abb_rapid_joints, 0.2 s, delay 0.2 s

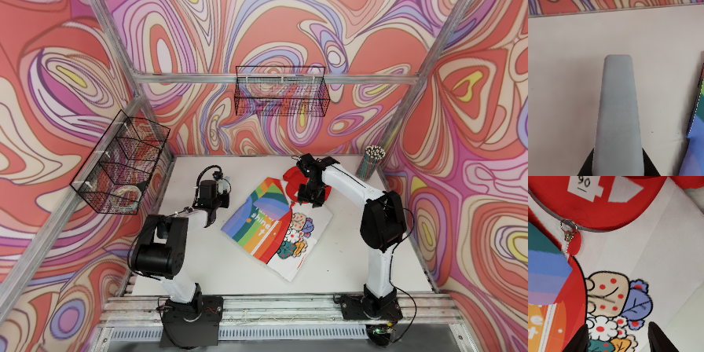R joints 27 117 100 -70 -3 41, 358 -120 110, 3 5 -100, -26 -96 -6, 45. L joints -9 96 43 18 2 1, 437 242 90, 81 -13 -58, -16 -99 1, 24. Camera -126 66 878, 64 -1 -77, -1 -100 0
T_ROB_R: MoveAbsJ [26.7,116.8,100.0,-70.0,-2.5,41.2], vmax, fine, tool0;
T_ROB_R: g_MoveTo 45.1;
T_ROB_L: MoveAbsJ [-8.5,96.3,43.0,17.7,1.7,1.2], vmax, fine, tool0;
T_ROB_L: g_MoveTo 24.3;

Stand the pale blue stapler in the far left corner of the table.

T_ROB_R: MoveAbsJ [28.5,113.8,95.8,-63.6,-1.3,32.2], vmax, fine, tool0;
T_ROB_R: g_MoveTo 44.7;
T_ROB_L: MoveAbsJ [-2.7,103.3,49.7,19.7,3.5,2.8], vmax, fine, tool0;
T_ROB_L: g_MoveTo 0.0;
